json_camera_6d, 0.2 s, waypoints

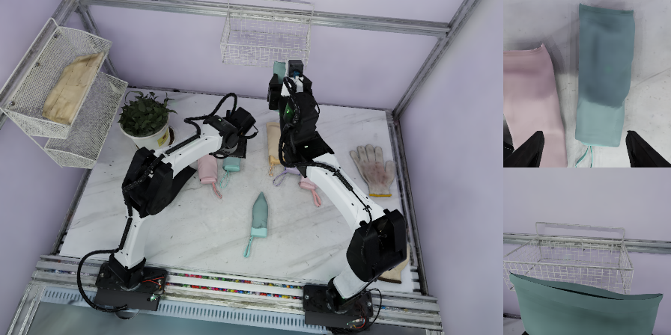R 91 -242 805, -4 -89 45, 100 -2 4, 53. L -81 -62 1061, -8 10 99, 99 10 7, 70. Camera 991, 3 -48 -87
{"right": {"position": [0.091, -0.242, 0.805], "rotation": [0.027, -0.446, -0.895, 0.999, -0.022, 0.041], "gripper": 0.053}, "left": {"position": [-0.081, -0.062, 1.061], "rotation": [0.091, -0.990, 0.107, 0.993, 0.099, 0.068], "gripper": 0.070}}

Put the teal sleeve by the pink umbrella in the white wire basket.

{"right": {"position": [0.091, -0.241, 0.806], "rotation": [0.025, -0.448, -0.894, 0.999, -0.024, 0.040], "gripper": 0.042}, "left": {"position": [-0.067, -0.094, 1.082], "rotation": [0.117, -0.989, 0.088, 0.993, 0.117, -0.005], "gripper": 0.070}}
